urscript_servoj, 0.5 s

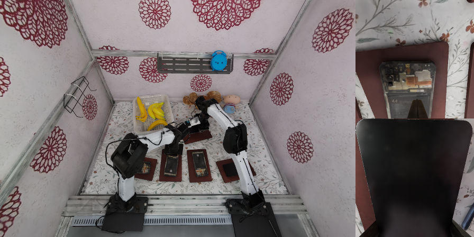R joints 23 146 138 -76 -4 -83, 472 -91 58, 9 10 -99, 95 29 12, 73. L joints -41 107 74 -55 1 -36, 260 76 54, 3 -3 -100, -11 -99 3, 0. Camera -135 67 876, 64 -1 -77, 1 -100 2
servoj([0.3929, 2.5475, 2.4006, -1.3214, -0.0718, -1.4501]) # right
rq_move(52) # right
servoj([-0.7127, 1.8725, 1.2972, -0.9578, 0.0098, -0.6199]) # left
rq_move(255) # left

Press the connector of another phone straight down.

servoj([0.3977, 2.5840, 2.4102, -1.3655, -0.0742, -1.4611]) # right
rq_move(167) # right
